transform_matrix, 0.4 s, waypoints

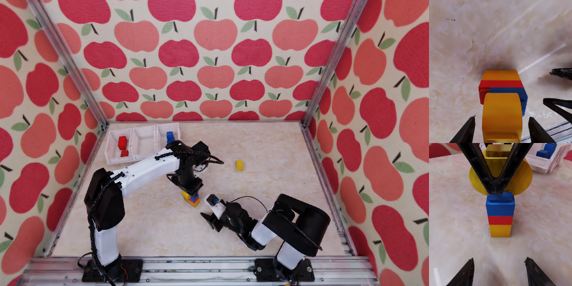R 211 -30 42, 55 72 -41, 80 -61 0, 56. L 263 43 106, -1 1 -100, -60 -80 0, 61. Camera -132 -66 873, 64 1 -77, 0 -100 -1
right matrix: 0.249 0.796 0.552 0.211 0.328 -0.606 0.725 -0.030 0.911 0.000 -0.412 0.042; gripper: 0.056
left matrix: 0.797 -0.604 -0.005 0.263 -0.604 -0.797 0.005 0.043 -0.007 -0.001 -1.000 0.106; gripper: 0.061

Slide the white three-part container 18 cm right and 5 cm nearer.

right matrix: 0.250 0.796 0.552 0.211 0.328 -0.606 0.725 -0.030 0.911 0.000 -0.412 0.042; gripper: 0.055
left matrix: 0.822 -0.569 0.023 0.268 -0.568 -0.823 -0.014 0.048 0.027 -0.002 -1.000 0.158; gripper: 0.062
